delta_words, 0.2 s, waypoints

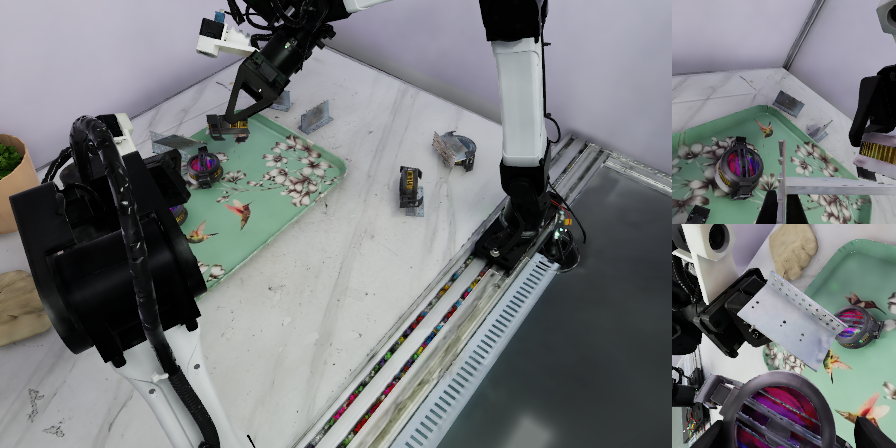R -151 459 623, -63 49 -60, -21 63 74, 70. L -241 499 574, 15 13 98, 90 -43 -8, 2. Camera 648, 1 75 66, 100 -1 0

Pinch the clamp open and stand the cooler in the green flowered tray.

R left 5 down 41 away 60 tipaway 17 ccw 1 close 41 L right 4 down 11 near 4 tipnear 3 cw 1 tipright 2 close 2
